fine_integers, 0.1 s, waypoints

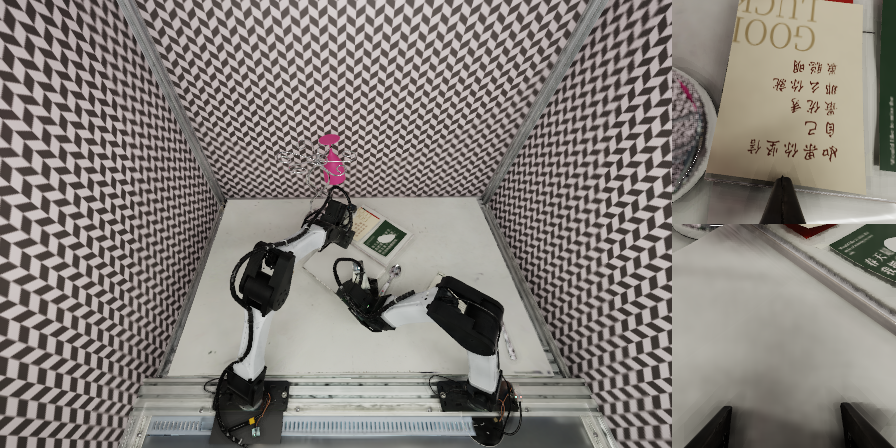R 327 -2 26, 82 6 -57, 12 -99 7, 65. L 496 40 62, 49 -34 -80, -56 -83 1, 0. Camera -108 61 881, 63 1 -78, 0 -100 -1
32661,-157,2576,27658,2176,14567,6511,49574,4014,6232,26934,-8151,8926,0

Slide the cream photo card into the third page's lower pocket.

31829,-470,1143,27937,2658,13702,6501,49587,3998,6228,26925,-8151,8933,0
